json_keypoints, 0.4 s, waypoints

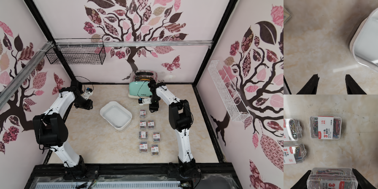R 415 -136 87, 3 14 -99, 100 -3 3, 68. L 389 328 144, 25 -6 -97, -25 -97 -1, 45. Camera -129 -60 899, 64 0 -77, -1 -100 -1
{"right": {"points": [411.1, -152.9, 205.5, 371.3, -134.5, 85.4, 459.2, -137.5, 88.0]}, "left": {"points": [359.1, 335.2, 259.9, 380.5, 297.0, 143.5, 396.7, 359.9, 144.0]}}

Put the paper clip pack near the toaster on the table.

{"right": {"points": [413.2, -158.3, 135.6, 374.0, -141.5, 17.1, 450.1, -141.5, 16.4]}, "left": {"points": [359.8, 334.6, 259.5, 380.6, 297.5, 142.7, 396.5, 359.6, 143.4]}}
